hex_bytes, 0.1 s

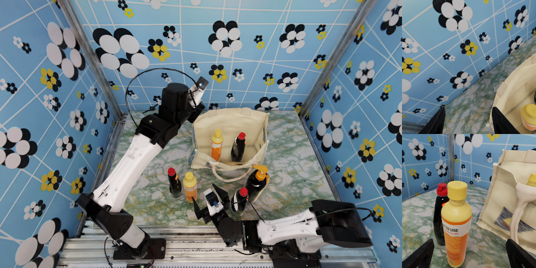R 12 707 270, -49 12 86, 86 -8 50, 87. L -27 466 529, 30 33 90, 79 44 -42, 56. Camera 898, 0 79 62, 100 0 0

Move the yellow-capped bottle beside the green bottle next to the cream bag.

7867CF81882B8098100C580080080080080080063B
